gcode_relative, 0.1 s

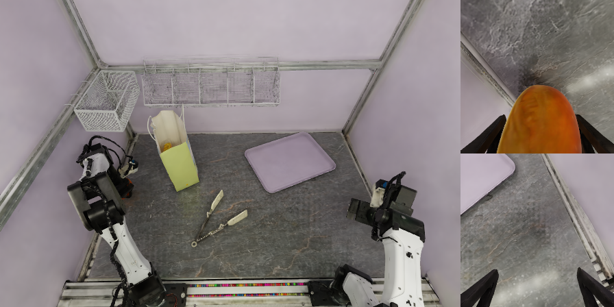R 212 -411 151, 52 -21 -83, -38 -93 0, 96. L 385 517 43, 9 6 -99, -53 -84 -10, 84. Camera -121 57 881, 64 -1 -77, -2 -100 0

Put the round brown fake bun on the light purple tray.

T2 G91 G1 X0.5 Y0.3 Z0.0 A0.0 B0.0 C0.0 S84.0
